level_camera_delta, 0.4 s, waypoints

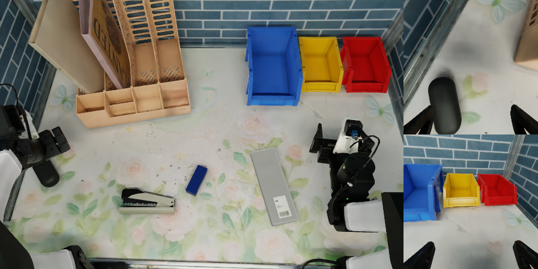R 331 727 380, 18 18 97, 98 -8 -17, 88. L -440 744 346, -16 88 46, 89 -7 45, 88. Camera 837, -3 89 46, 100 4 0

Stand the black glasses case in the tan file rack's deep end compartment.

L450519486454486479500
